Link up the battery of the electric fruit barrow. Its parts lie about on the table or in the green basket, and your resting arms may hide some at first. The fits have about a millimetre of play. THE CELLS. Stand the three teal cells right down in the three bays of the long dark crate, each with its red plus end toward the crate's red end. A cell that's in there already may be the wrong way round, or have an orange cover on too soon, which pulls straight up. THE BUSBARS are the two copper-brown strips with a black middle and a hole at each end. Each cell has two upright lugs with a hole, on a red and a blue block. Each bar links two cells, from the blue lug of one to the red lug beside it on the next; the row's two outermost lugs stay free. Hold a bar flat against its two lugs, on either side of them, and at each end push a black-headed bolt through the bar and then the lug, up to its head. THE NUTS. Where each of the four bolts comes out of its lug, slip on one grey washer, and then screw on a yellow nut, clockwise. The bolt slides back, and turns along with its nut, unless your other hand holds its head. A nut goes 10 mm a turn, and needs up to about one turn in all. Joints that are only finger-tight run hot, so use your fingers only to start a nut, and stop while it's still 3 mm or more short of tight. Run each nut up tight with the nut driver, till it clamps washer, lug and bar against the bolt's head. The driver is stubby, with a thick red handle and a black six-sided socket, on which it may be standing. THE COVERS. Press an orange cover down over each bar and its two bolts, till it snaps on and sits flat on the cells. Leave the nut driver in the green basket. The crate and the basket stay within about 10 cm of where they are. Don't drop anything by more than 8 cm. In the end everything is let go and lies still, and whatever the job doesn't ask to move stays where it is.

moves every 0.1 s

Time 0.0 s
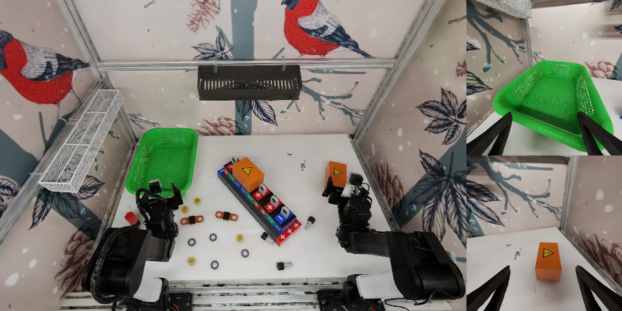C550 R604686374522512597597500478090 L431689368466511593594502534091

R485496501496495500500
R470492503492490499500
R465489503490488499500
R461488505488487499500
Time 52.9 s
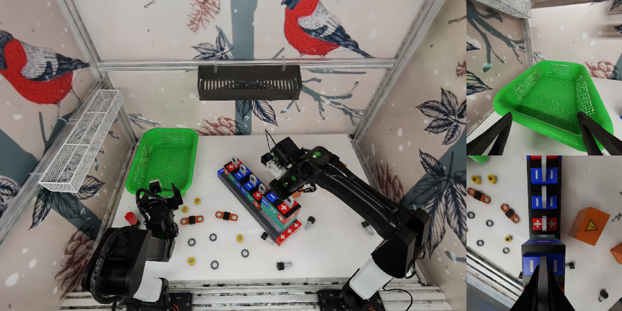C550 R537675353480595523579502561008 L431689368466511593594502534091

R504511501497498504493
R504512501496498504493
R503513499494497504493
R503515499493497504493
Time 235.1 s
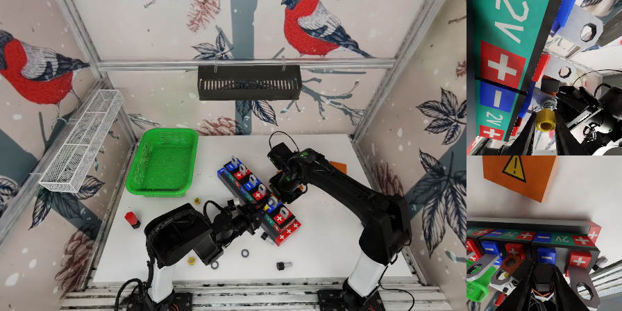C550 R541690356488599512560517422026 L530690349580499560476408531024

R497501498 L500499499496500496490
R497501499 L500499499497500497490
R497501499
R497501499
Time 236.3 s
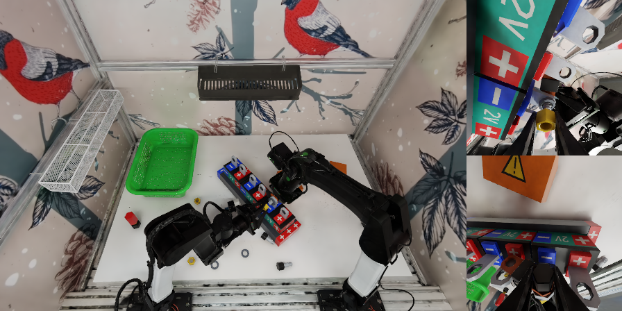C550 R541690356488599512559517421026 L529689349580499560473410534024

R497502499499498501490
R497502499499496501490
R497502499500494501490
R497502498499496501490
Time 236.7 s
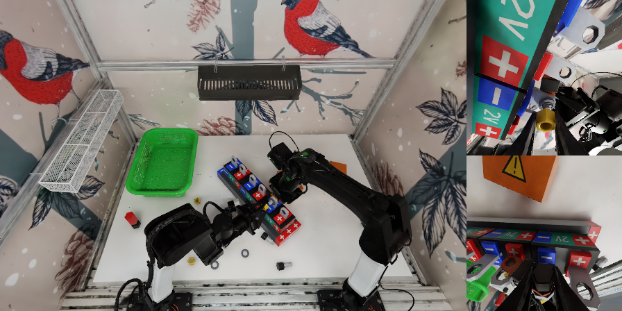C550 R541690356488599512560517422026 L529689349580499560473410534024

R497502498499500501490
R497502498
R497502499
R497502499
R497502499
R500500500500500500490
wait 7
L502499500
L505498500501500501490
L506497500
L506497500
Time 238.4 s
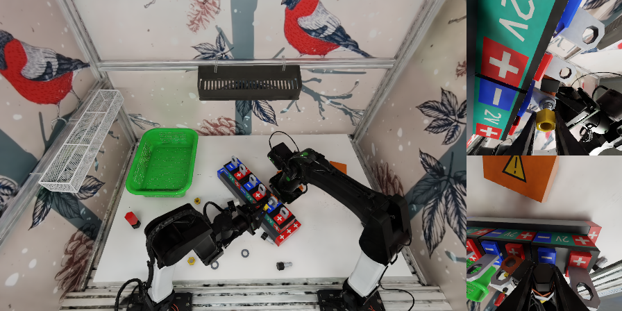C550 R541690356488599512560517422026 L530689349579499561474409533024

L506497500
L505496501
L505495502
L505495502
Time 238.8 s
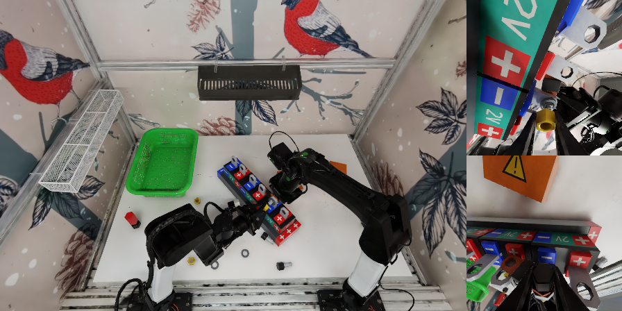C550 R541690356488599512560517422026 L530690349579500561474409533024

L505495501
L504496501
L502497500
L501498500
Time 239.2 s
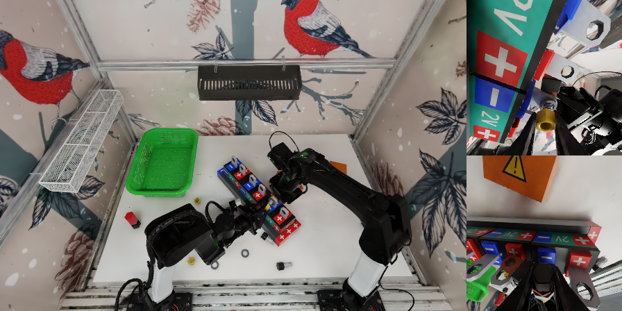C550 R541690356488599512560517422026 L531689349580500561474409533024

L500498500
L500497500
L500497500
L500497500
L500497500
L500497500
L500497500
L500498500
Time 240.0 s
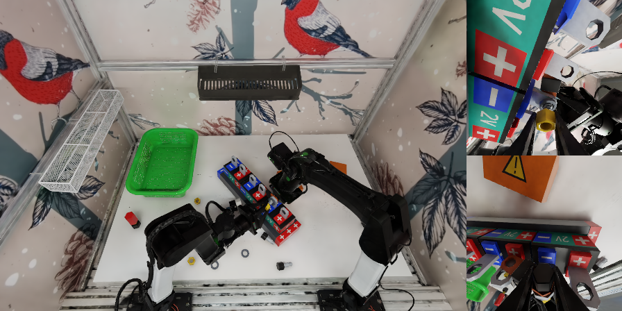C550 R541690356488599512560517422026 L531689349580499561474409533024

hold
hold
hold
L501500501504499503490
L504499504507499505490
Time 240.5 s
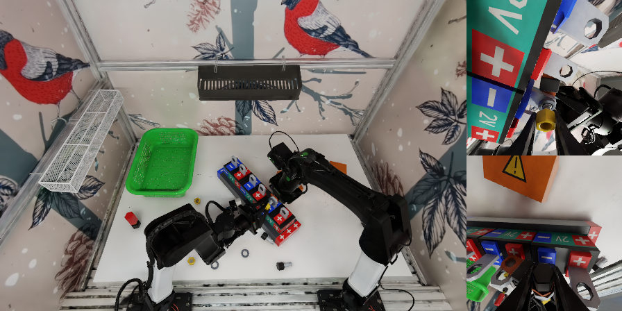C550 R541690356488599512560517422026 L531689349579499561474409532024

L507500506509499507490
L509501507510499509490
L508504506510500510490
L508504507511499510490
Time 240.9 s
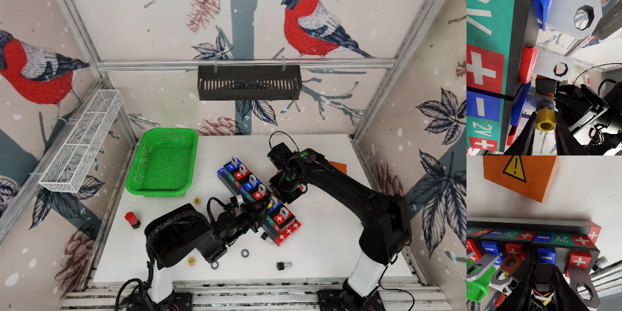C550 R541690356488599512560517422026 L533688350579499561482404522024

L507502506520499516490
L503502504530499522490
L503502504537498527490
L503501504541498530490
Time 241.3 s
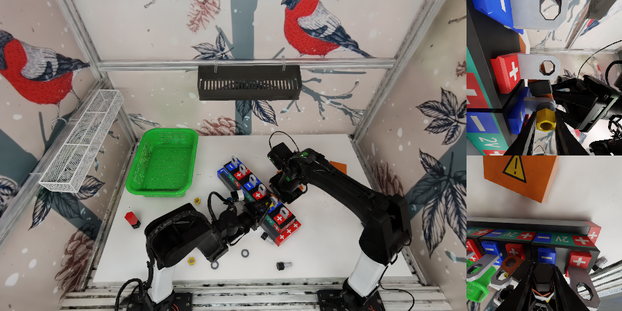C550 R541690356488599512560517422026 L534688351579500561502400497024

L503501503543498531490
L502501503544498532490
L502501503544498533490
L503502502544499533490
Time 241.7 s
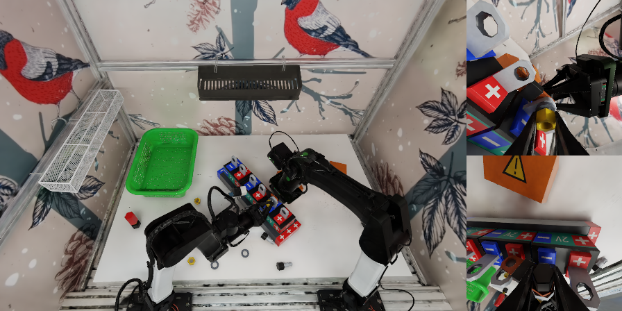C550 R541690356488599512560517422026 L534688351579499561531415458024

L502502503532499524490
L502502503520499515490
L502502503511500508490
L502502503506500504490
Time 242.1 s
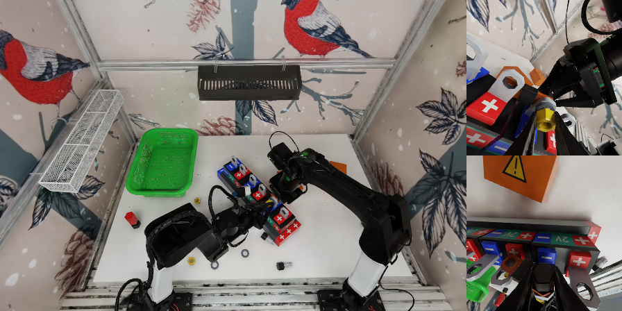C550 R541690356488599512560517422026 L534687351579499561544431442024

L500500500500500500490
L500500500500500500490
hold
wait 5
L500500500516499512490
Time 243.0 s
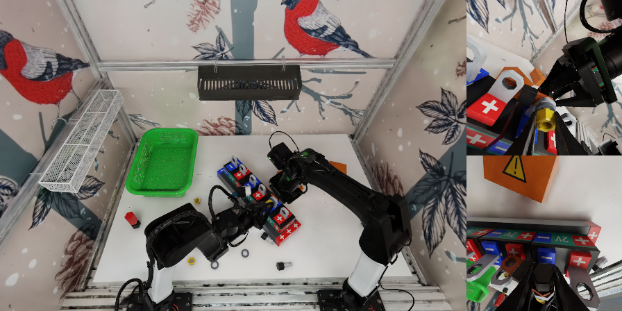C550 R541690356488599512560517422026 L534687351579499561545433441024

L500500500533499525490
L501500500548498536490
L501500500555498541490
L501500500559497544490
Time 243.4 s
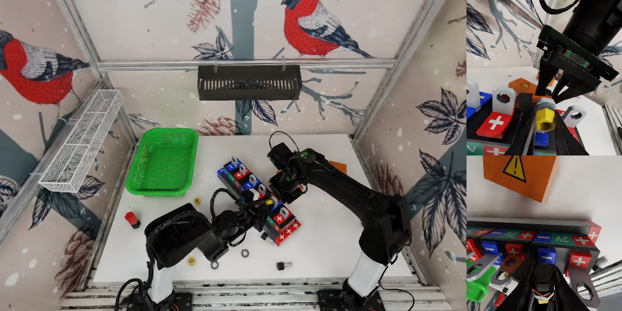C550 R541690356488599512560517422026 L534687351580499561559478422024

L502500500561497546490
L502500501562497546490
L502500501562497546490
L502500501562497546490
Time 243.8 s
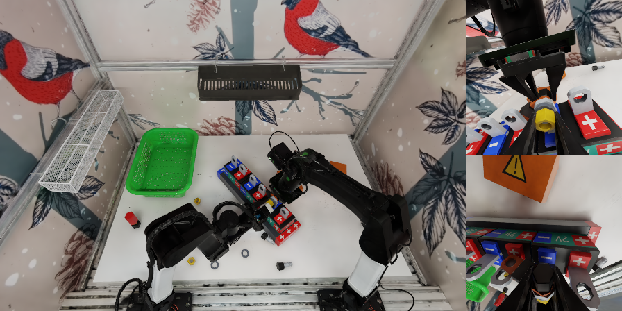C550 R541690356488599512560517422026 L534687351580499561553549431024

L502500501562497546490
L502500501545498534490
L502500501528498521490
L501500501514499510490
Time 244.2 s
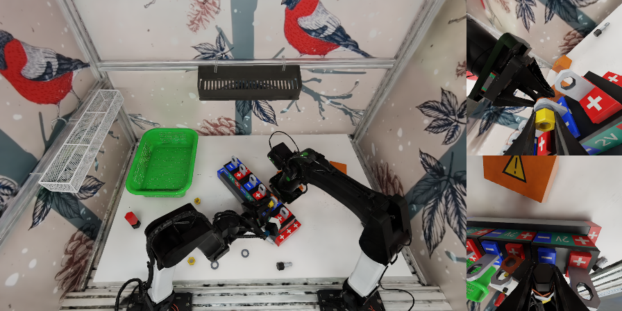C550 R541690356488599512560517422026 L534687351580500561531586460024

L501500501507499505490
L500500500500500500490
L500500500500500500490
hold
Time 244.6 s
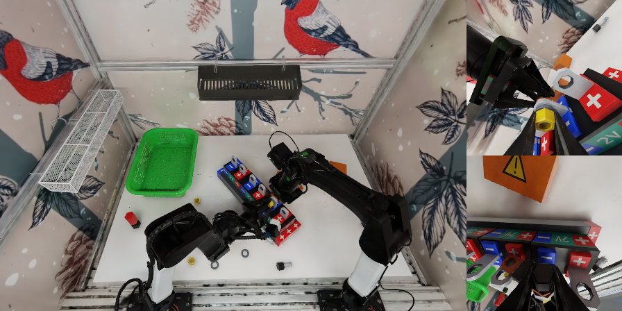C550 R541690356488599512560517422026 L535688351580500561529588463024

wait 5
L500500500514499510490
L501501500528499521490
L501501500540498530490
L502501501547498535490
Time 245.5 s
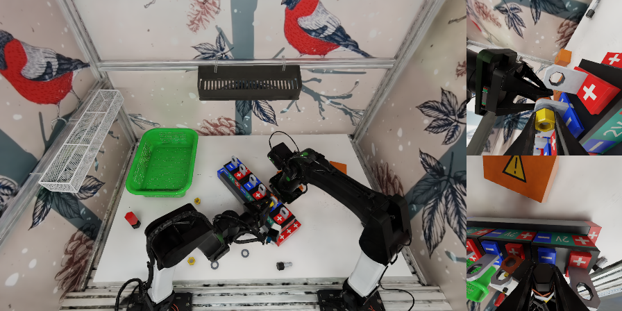C550 R541690356488599512560517422026 L535688351579500561512598485024

L502501501551498538490
L502501501553498539490
L502501501539499529490
L502501501525500518490
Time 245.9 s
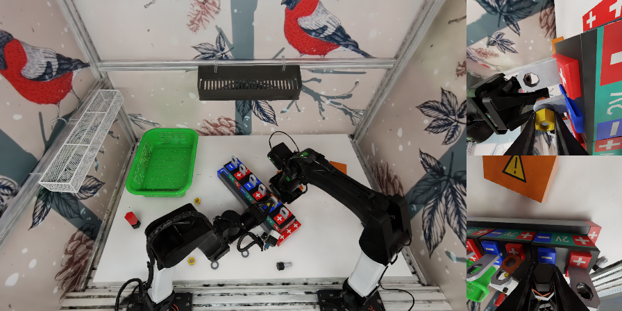C550 R541690356488599512560517422026 L535688351579500561480595526024

L502500501514500509490
L502500501509500505490
L500500500500500500490
L500500500500500500490
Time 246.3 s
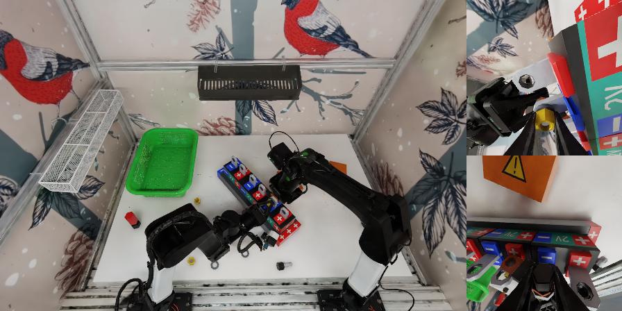C550 R541690356488599512560517422026 L535688351579500561476592532024

hold
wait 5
R500500500500500500517 L500500500500500500517
R500500500500500500517 L500500500500500500517
R500500500500500500515 L500500500500500500516
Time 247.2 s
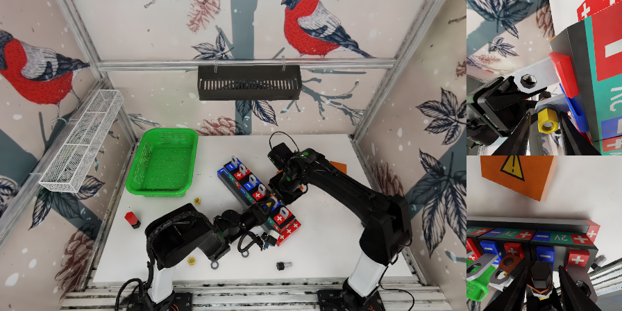C550 R541689356488599511560517422042 L535687351579499561476592532040

R500501502 L499502499
R510490505501499498500 L498504499
R520479507501498497500 L498504499
R521479507501497497500 L498504499
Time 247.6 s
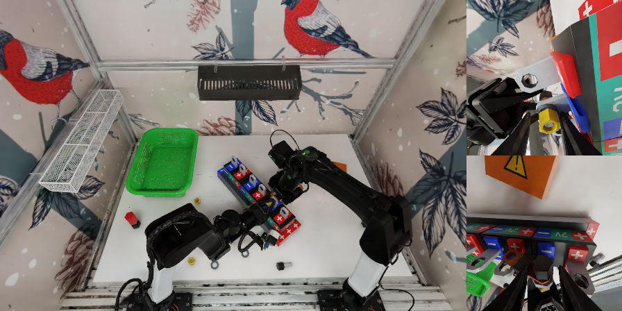C550 R540686355484598510561518423042 L535687351579499561476592532040

R537484505502493490500 L498504499
R554493505503489482500 L498504499
R556497509504492480500 L498504498
R563501510505490477494 L499503499
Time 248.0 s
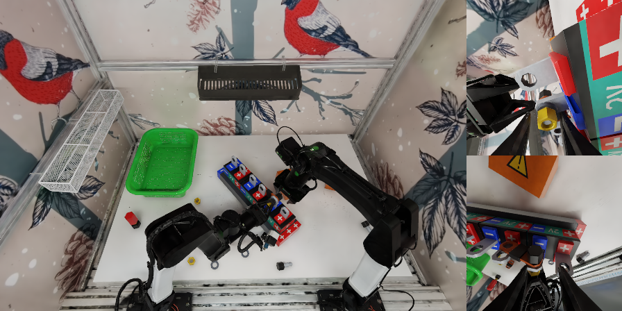C550 R545682353485599506571515431041 L535688351579500561476592532040

R567506509505487475494
R562507509505489476500
R566512508503488474500
R568515508502486473500
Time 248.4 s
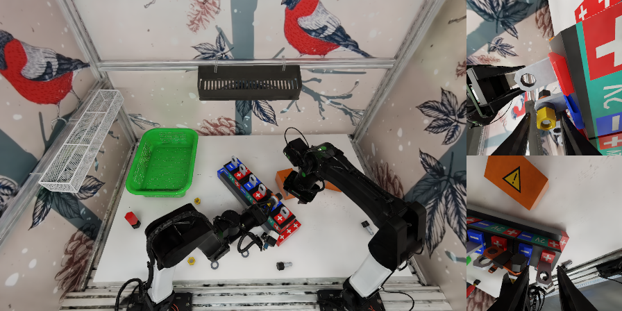C550 R553683352493600507580510440036 L535688351579500561476592532040

R563514509502489475500
R566514508501488474500
R568513508500486474500
R563512507500489475500
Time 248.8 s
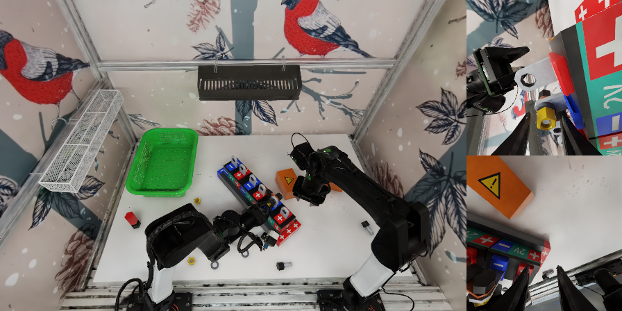C550 R565688351506600503589497454036 L535688351579500561476592532040

R566513507499488475500
R567514506497486475500
R563512507498488476500
R565513507496487476500
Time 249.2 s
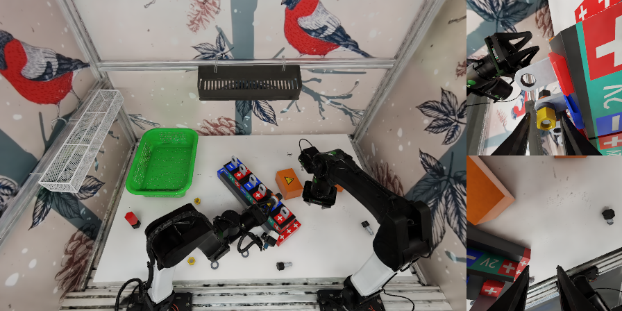C550 R576693350516599499593485466036 L535688351579500561476592532040

R567514506494485476500
R563513505494487477500
R566514503492487476500
R567516502490486476500
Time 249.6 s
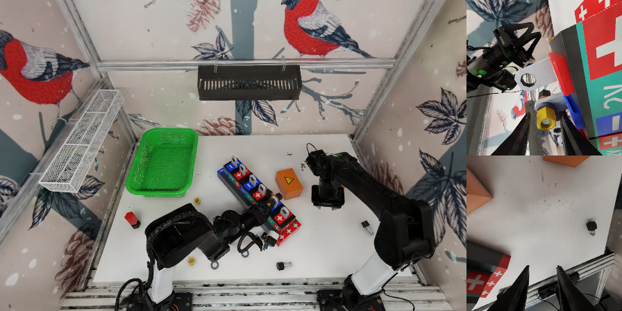C550 R587697349525597496595475480036 L535688351579500561476592532040

R563515502490488477500
R565517501487487477500
R566518500484486478500
R561516499486488479500
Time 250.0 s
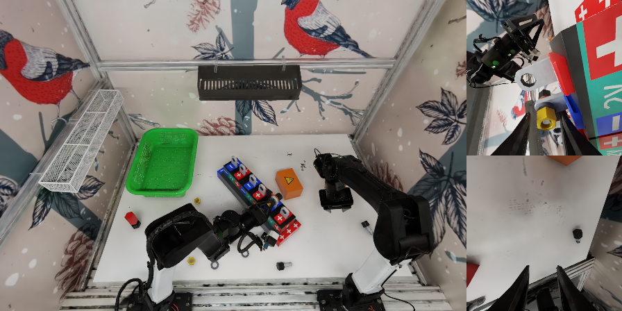C550 R598702349534594490594466494036 L535688351579500561476592532040

R562515497484488480500
R560513497484488481500
R560513497484489481500
R552509496486491482500
